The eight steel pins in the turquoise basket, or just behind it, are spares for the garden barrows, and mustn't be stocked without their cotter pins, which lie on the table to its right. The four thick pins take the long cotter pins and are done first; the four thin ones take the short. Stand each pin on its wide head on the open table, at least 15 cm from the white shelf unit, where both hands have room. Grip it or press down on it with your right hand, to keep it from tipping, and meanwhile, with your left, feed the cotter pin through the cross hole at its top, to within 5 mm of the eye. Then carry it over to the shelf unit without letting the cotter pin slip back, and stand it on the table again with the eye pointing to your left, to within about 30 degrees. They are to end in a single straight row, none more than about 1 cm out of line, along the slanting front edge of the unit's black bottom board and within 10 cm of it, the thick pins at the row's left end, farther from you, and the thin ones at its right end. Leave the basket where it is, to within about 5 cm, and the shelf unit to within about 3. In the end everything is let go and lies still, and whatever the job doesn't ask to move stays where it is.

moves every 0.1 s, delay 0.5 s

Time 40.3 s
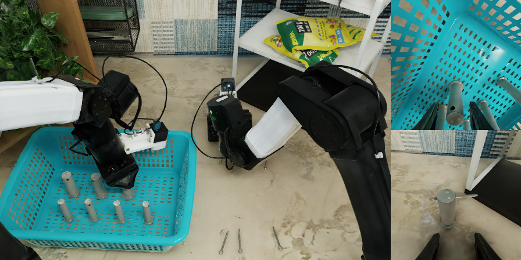C546 R519674427502537593600491502048 L463664373516598512548502413041

R542475468505477505500 L497506496
R541476467505475504500 L499502499499500500460
R540479466505474503500 L500500500500500500460
R537483464504473502500 L500500500500500500482
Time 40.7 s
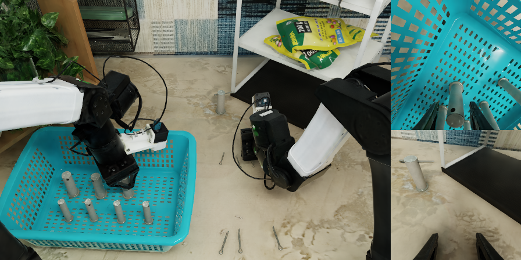C546 R538673412495542591599491510049 L463665373516598511548502413041

R534489462502471501500 L500500500500500500482
R519495465500473501500 L500498500500500500482
R505500469499475502500 L500497500
R488503476498479502500 L504484500500499500490
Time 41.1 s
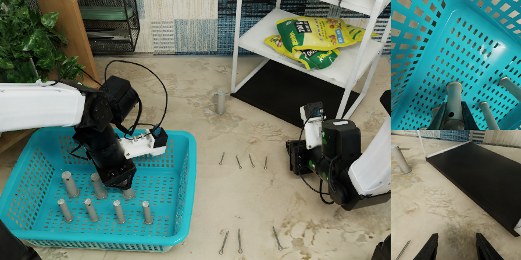C546 R564669399481541589597495523049 L463667372515598510548501412019

R484502485499484502500 L507472500500497500490
R486498492500489502500 L520451502500491500490
R490497496501493502500 L533435504502485499490
R493496498501495502500 L544426503502480499490
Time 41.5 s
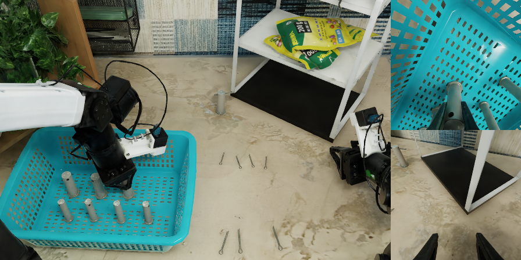C546 R580665392472539588594493533049 L463667372515598510548501412020

R495496499501496501500 L544427499500475500490
R496496500500497501500 L544440496497471501490
R498497501 L545452494496469503490
R500497502 L552471494496469503490
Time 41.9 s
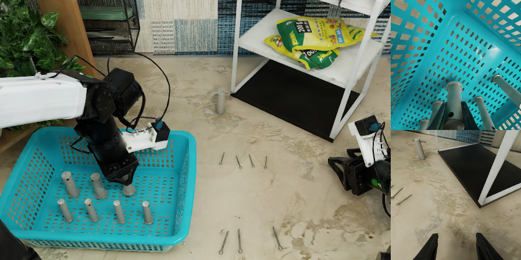C546 R577666387460540582589496545049 L468657373514598510551502414020

R501498502 L559482496497469503490
R501499502 L562496498498468502490
L563504500499468502490
L556520501501468502490
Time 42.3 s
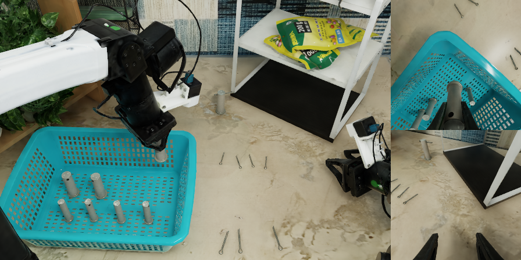C546 R575666387457539581588497548049 L487636374515598515567501426020

L551532502501468501490
L544544502502468501490
L546549506503469500490
L543544507505473498490
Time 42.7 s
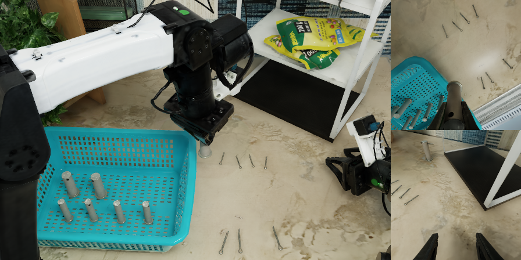C546 R575665387456539581587497549049 L510636373510599514583500444020

L539537507506477497490
L525523506506484496490
L516512507506489496490
L509504507506493496490
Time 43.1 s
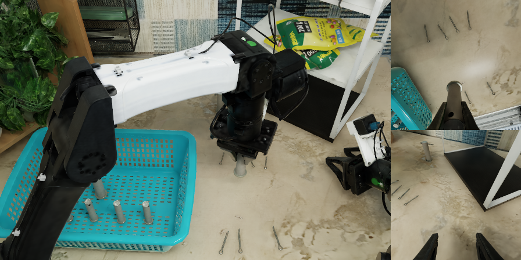C546 R575665387456539581587497549049 L523649372502599513593503464020

L505504505505496498490
L502506503504497500490
L502504503504498500490
L502503503504498500490
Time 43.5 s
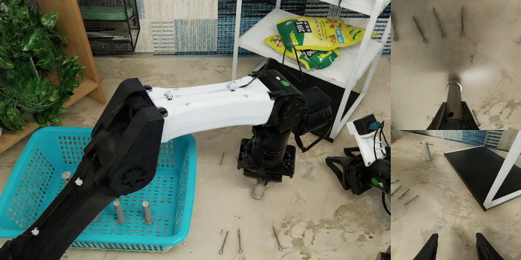C546 R575665387456539581587497549049 L533665372499599513599503483020

L500503502503498501490
L500502501503498501490
L500502501503498501490
L500502501503498501490
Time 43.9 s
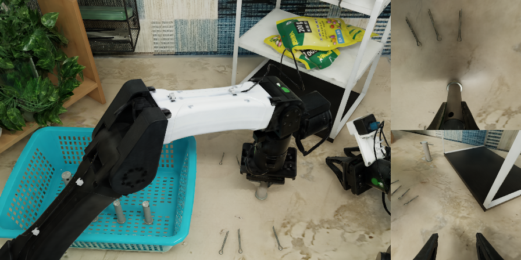C546 R575665387456539581587497549049 L534668373501599515599501486020

L500502501503498501490
L500502501503499501490
L499502501503499501490
L499502501
L498502501
L498502501
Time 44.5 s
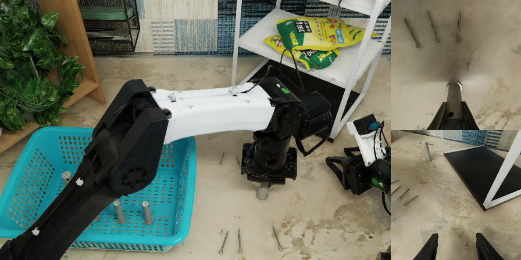C546 R575665387456539581587496549049 L534668373501599515599501486020

L498502501
L498499501501499501526
L498497501501499501526
L499493501501499501522
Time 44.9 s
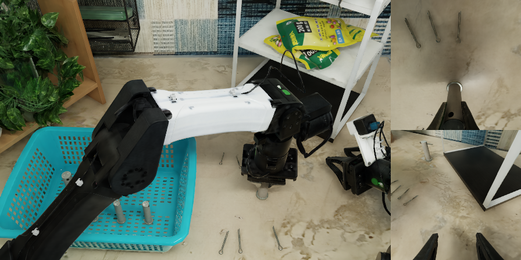C546 R575665387457539581587497548049 L534668373501599516599501486020

L498489500
L498486501
L498483501
L497473500501499501500
L496465498501499500500
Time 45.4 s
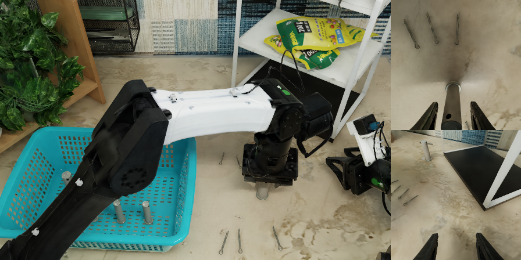C546 R575665387457539581587497548049 L535668373502599517599501486044

R492498496501495500500 L493456492502497497478
R485497491501489501500 L490450485502496494478
R465494481501475502500 L484462469499495494488
R448490471502463503500 L482474455497494494500
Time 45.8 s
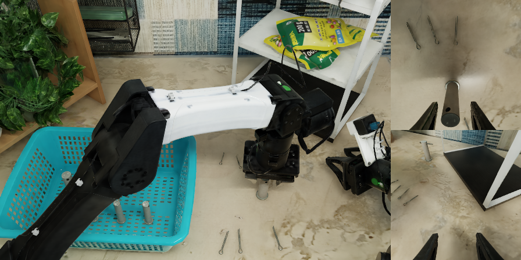C546 R575665387457539581587497548049 L535664374503598517599500486044

R434489461502453504500 L482500444493493497500
R426491453501447505500 L485521439491493500500
R434505452499447506500 L486532440490492501500
R444518453497449506500 L486533441489491501500
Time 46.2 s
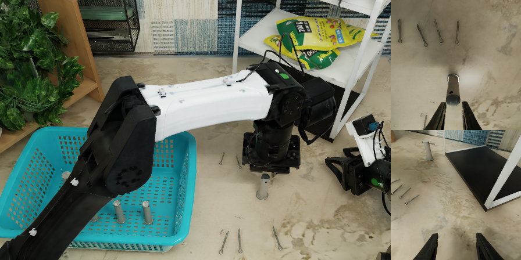C546 R574665387452539579584496553049 L533656371504598518599498489023

R463526460496460506500 L492519455492492498500
R475522465498469506500 L499506468495492496500
R486509472499481506500 L506493484498494494500
R490500478499488506500 L506487492499496494500
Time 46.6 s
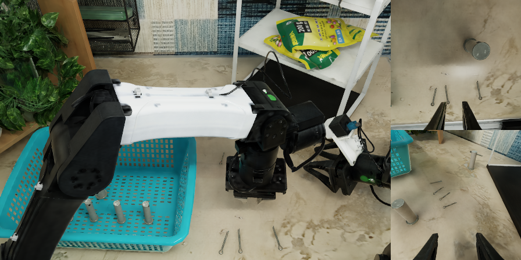C546 R554661382421536550550491586049 L523664353498600509600503493023

R492494481498493506500 L505488496500497495500
R493494484496495506500 L502490496500498496500
R493495485495497505500 L501496496
R494495486494498505500 L501499496
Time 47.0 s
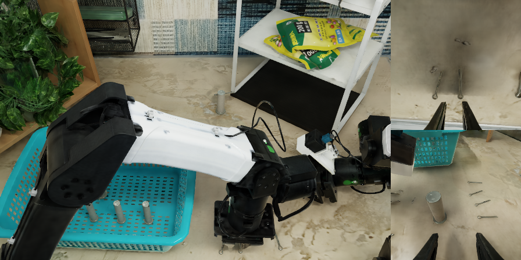C546 R546671378409536520519493598049 L518674341494600501600506499023

R495496488494498504500 L501499497
R496498490495499503500 L502498497
R498499493497499502500 L501496497
R499500496 L501494497
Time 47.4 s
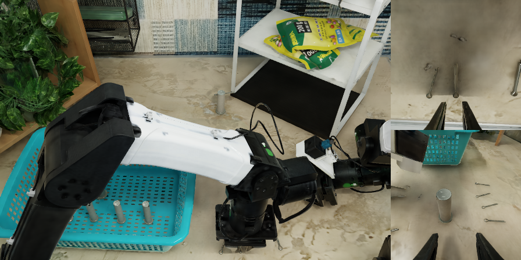C546 R546671376408535517515490598049 L519674341496600501600504500023

R500501498 L500494497
R500502499 L499494496
R501502499 L499494496
L499494497
